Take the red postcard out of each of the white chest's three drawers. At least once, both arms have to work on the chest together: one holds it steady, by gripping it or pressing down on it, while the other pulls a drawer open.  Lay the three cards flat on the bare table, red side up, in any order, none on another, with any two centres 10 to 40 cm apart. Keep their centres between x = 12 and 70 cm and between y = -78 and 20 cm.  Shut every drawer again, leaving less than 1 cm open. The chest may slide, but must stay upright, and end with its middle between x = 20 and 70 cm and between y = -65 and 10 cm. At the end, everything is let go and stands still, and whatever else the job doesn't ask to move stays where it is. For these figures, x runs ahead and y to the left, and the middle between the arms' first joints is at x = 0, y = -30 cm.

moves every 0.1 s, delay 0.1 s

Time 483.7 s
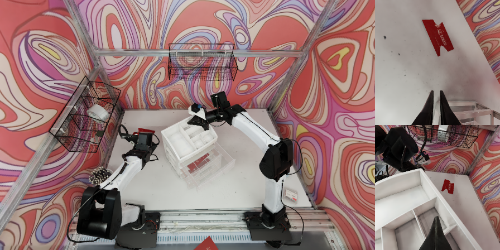C551 R500654376411545505499487599000 L449692366486574565560454565009

R512561498485504485500 L517488466496511515500
R512560498485504485500 L517487466497512516500
R512560498484504485500 L513489470498510514500
R512560498485504485500 L513489469499511514500
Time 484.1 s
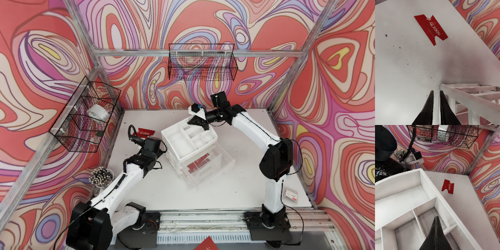C551 R500654376411545505499487599000 L458688356489574567574462555009

R512560498485504485500 L513489468499513515500
R512561498485504485500 L509492474499510513500
R512561498484504485500 L510489474499512514500
R512561498485504485500 L511488472500513515500
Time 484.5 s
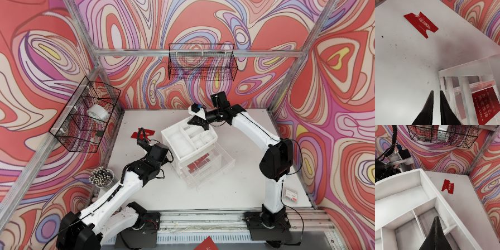C551 R500654376411545505499487599000 L465685348492573568586470542009

R512560498485504485500 L516484470501517516500
R511560498485504485500 L517479470503519515500
R512561498484504485500 L515476474504518514500
R512561498484504485500 L515474476504519514500
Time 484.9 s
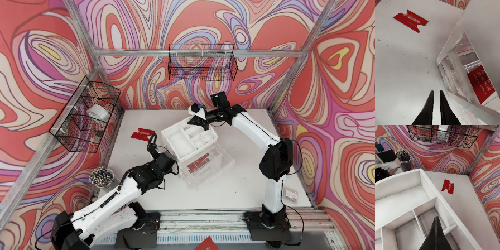C551 R500654376411545505499487599000 L473683337498573568596482522009

R512560499485504485500 L515473478505519514500
R512560498485504485500 L515474479505519514500
R512560498484504485500 L516474480505519514500
R512560498485504485500 L517474481506519513500
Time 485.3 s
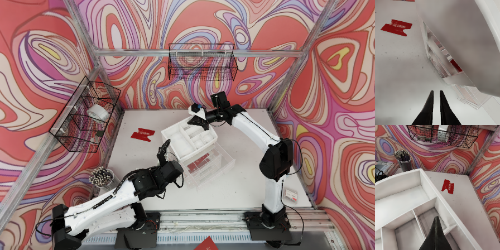C551 R500654376411545505499487599000 L481678329507572569600493497009

R512560498485504485500 L520474482506519513500
R512560498485504485500 L521474482507520513500
R512561498484504485500 L524473482507520513500
R512560498485504485500 L526473483508520512500
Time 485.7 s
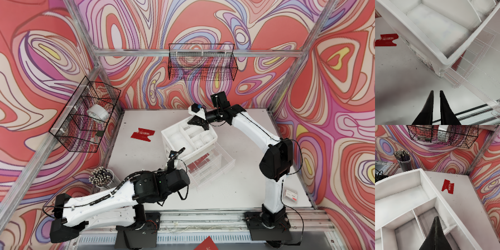C551 R500654376411545505499487599000 L490673321517571568596504473009

R511560498485504485500 L529474483508520512500
R512561498485504485500 L530474483509519510500
R512561498484504485500 L522478488508514508500
R512560498485504485500 L523480487508513507500
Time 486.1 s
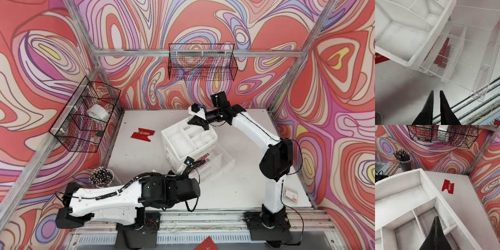C551 R500654376411545505499487599000 L500668313525571566586515451009

R512560498485504485500 L526481486508513507500
R512561498485504485500 L527481486507513506500
R512560499485504485500 L530484484507513506500
R512560498485504485500 L531487483507513506500
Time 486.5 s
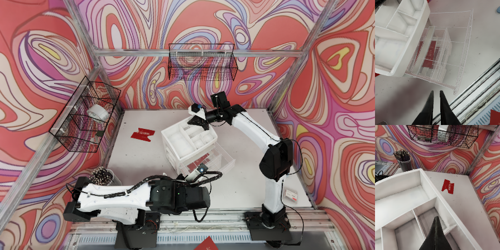C551 R500654376411545505499487599000 L509665308530571564576523439009

R512561498485504485500 L532488482507513506500
R512561498484504485500 L533497484507512508500
R512560498485504485500 L533504486508512510500
R512560498485504485500 L528505489507509509500
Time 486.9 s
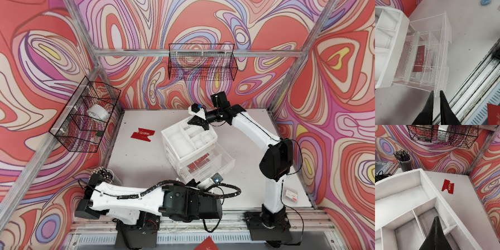C551 R500654376411545505499487599000 L519667301532572562563532430009

R512561498484504485500 L524513495507508511500
R512560498485504485500 L521518499507506512500
R512560498485504485500 L516514501507504509500
R512560498484504485500 L512506512507503505500
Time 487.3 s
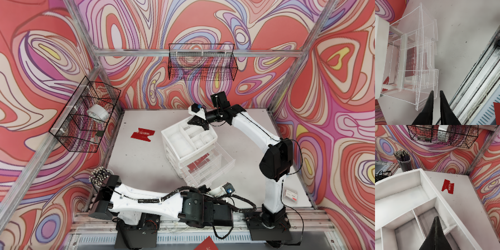C551 R500654376411545505499487599000 L525675299526574562550544426009

R512561498484504485500 L507495524507502500500
R512560498485504485500 L499492536509501499500
R511560498485504485500 L490494542511501502500
R512560498484504485500 L483490542513502502500
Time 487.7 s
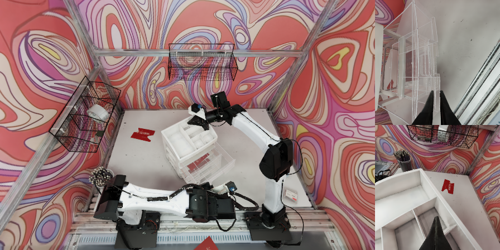C551 R500654376411545505499487599000 L526679305523573564546550426009

R512560498485504485500 L481486541514502503500
R512560498485504485500 L484485534513502502500
R512560498485504485500 L484485535513501502500
R512561498484504485500 L482486536513501503500
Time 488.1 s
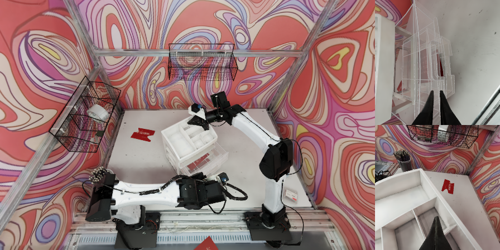C551 R500654376411545505499487599000 L519679317522569569542557429009

R512561498484504485500 L483487532512500502500
R512560498485504485500 L483487530511500501500
R512561498485504485500 L486488527509500501500
R512560498485504485500 L486489526508499500500
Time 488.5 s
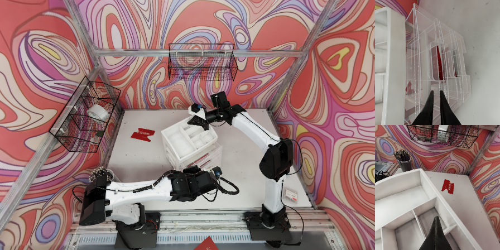C551 R500654376411545505499487599000 L513679326519565573538564433009

R512560498485504485500 L492489517507499499500
R512561498484504485500 L494491513505500498500
R512561498484504485500 L495491511503499497500
R512560498485504485500 L493492512502498496500
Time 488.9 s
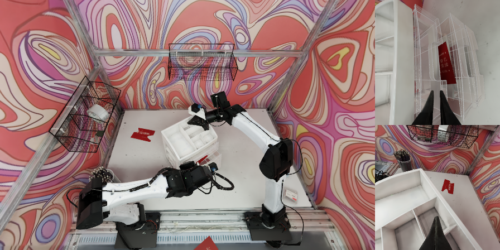C551 R500654376411545505499487599000 L509679331517563576537568436009

R512560498485504485500 L494492510502498496500
R512560498485504485500 L496493507502499496500
R512561498485504485500 L497493507502499496500
R512560498484504485500 L496493507502498497500
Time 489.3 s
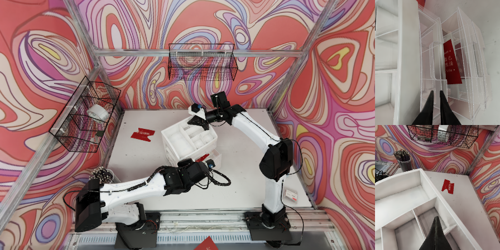C551 R500654376411545505499487599000 L507679334517562576538568437009

R512560498484504485500 L495493507502498497500
R512560498485504485500 L496494506502498497500
R511560498485504485500 L497493504501498496500
R512560498484504485500 L498493504502498497500
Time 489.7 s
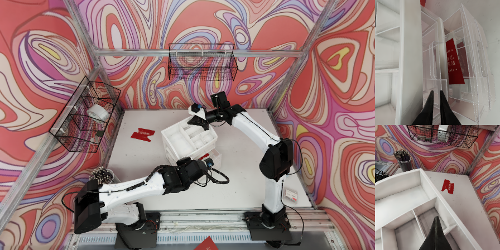C551 R500654376411545505499487599000 L506679335517563576538567436009

R512561498484504485500 L498493504502498497500
R512560498484504485500 L498493504502498497500
R512560498484504485500 L498493504502497497500
R512560498484504485500 L498494504502497497500
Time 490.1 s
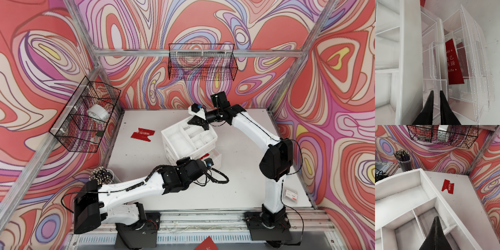C551 R500654376411545505499487599000 L506679335518563576538567436009

R512560498485504485500 L498494503503497498500
R511560498485504485500 L498494503503497498500
R511560498484504485500 L498495503502498498500
R512560498484504485500 L498497502
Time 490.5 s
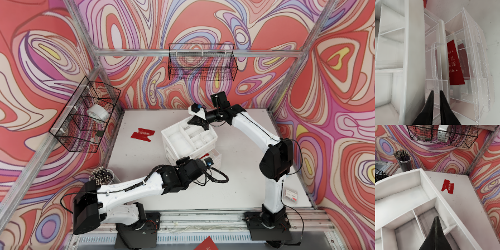C551 R500654376411545505499487599000 L506678336518562576540566437009

R512560498484504485500 L498498502
R512560498484504485500 L499498501
R511560497484504485500
R512560497484504485500
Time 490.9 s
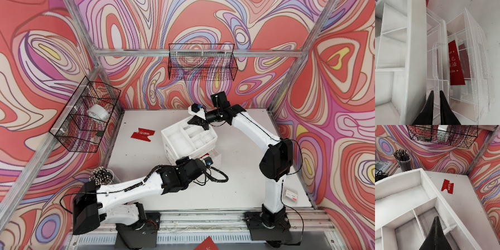C551 R500654376411545506499486599000 L505678336518562577541566437009

R512560498484504485500 L500500499500499500500
R512560498484504485500 L500501498499498499500
R512560497484504485500 L505509493493498497500
R511560497484504485500 L511516487487498495500
R512560497484504485500 L511518487484496499500
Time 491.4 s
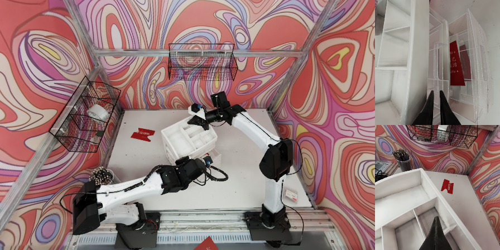C551 R500654376411546506499486599000 L505678336517561577545565438009

R512560498484504485500 L511518487483496504500
R512560498484504485500 L510517487482497507500
R512560497484504485500 L507516486482497509500
R512560497484504485500 L511516487480495510500
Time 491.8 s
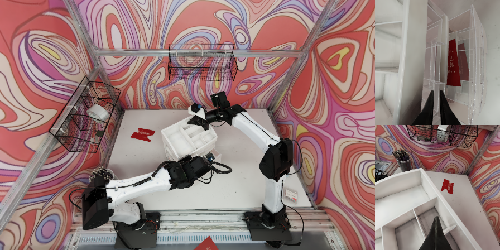C551 R500654376411546506499486599000 L507680337510568573550560437009

R512560497484504485500 L517516489478494511500
R512560497484504485500 L521520493480495508500
R512560497484504485500 L519525494483497505500
R512560497484504485500 L508534492487499503500
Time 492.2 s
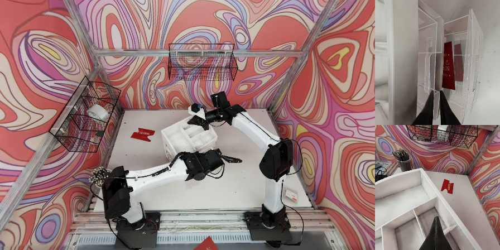C551 R500654376411546506499486599000 L514681339500576565551556435009

R512560497484504485500 L504539490490500502500
R512560497484504485500 L507535479491500502500
R512560497484504485500 L511533467490499503500
R512561497484504485500 L519525458491500503500
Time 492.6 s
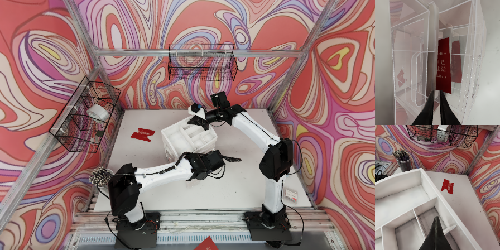C551 R500654376411546506499486599000 L514687338497578562553554435009

R512560497484504485500 L523521451492501504500
R512560497484504485500 L524515452493501504500
R512560497484504485500 L524514452492501504500
R512561497484504485500 L520514457492501505500
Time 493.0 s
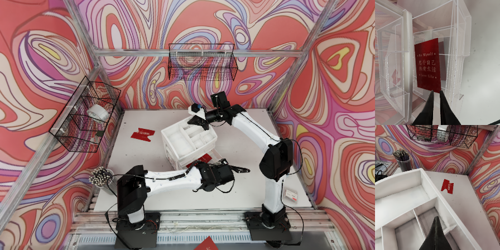C551 R500654376411546506499486599000 L522690328498579562553553434009

R512560497484504485500 L517514461492502505500
R512560497484504485500 L510512471493503506500
R512560497484504485500 L504509479493504507500
R512560497484504485500 L495502496495504509500
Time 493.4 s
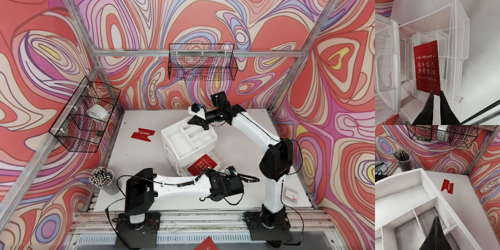C551 R500654376411546506499486599000 L528690320499579561552552433009

R512560497484504485500 L490497507497505510500
R512560497484504485500 L487495511498506511500
R512560497484504485500 L486494513498504510500
R512560497484504485500 L487492510498504508500
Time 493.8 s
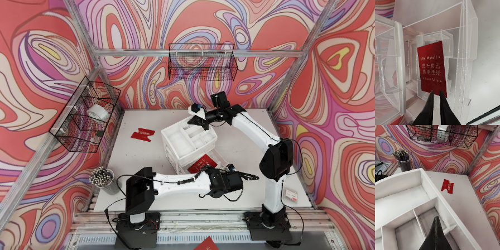C551 R500654376411546506499486599000 L526689324496578562550555433009

R512560497484504485500 L490491506498503505500
R512561497484504485500 L492490503498503504500
R512560497484504485500 L493492501497503504500
R512561497484504485500 L495494500497503504500
